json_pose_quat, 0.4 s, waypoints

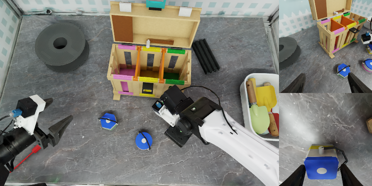R 230 -129 47, 2 -1 -100, 79 -62 2, 63. L 246 233 205, 73 -55 -41, -61 -79 -1, 72. Camera 122 1 729, 33 2 -94, 3 -100 -1
{"right": {"position": [0.230, -0.129, 0.047], "rotation": [0.009, 0.899, 0.438, 0.005], "gripper": 0.063}, "left": {"position": [0.246, 0.233, 0.205], "rotation": [0.171, 0.795, -0.271, 0.515], "gripper": 0.072}}

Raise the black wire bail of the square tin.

{"right": {"position": [0.223, -0.131, 0.070], "rotation": [-0.026, 0.899, 0.438, 0.007], "gripper": 0.064}, "left": {"rotation": [0.171, 0.795, -0.270, 0.515]}}
